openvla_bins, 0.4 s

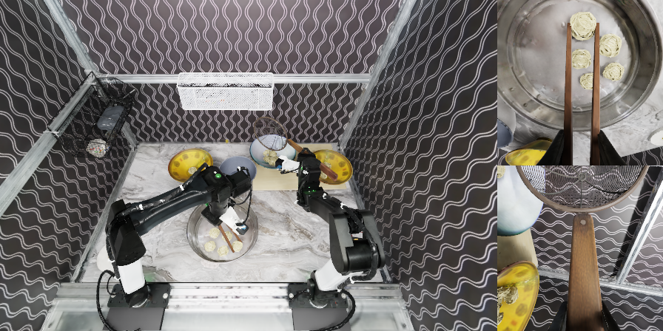R 231 -51 894, 17 -67 72, -9 -74 -67, 27. L -106 185 782, -11 56 82, -61 62 -50, 32. Camera 892, 0 -63 -78

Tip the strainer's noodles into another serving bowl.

103 144 117 93 101 164 0 121 121 113 134 134 119 74
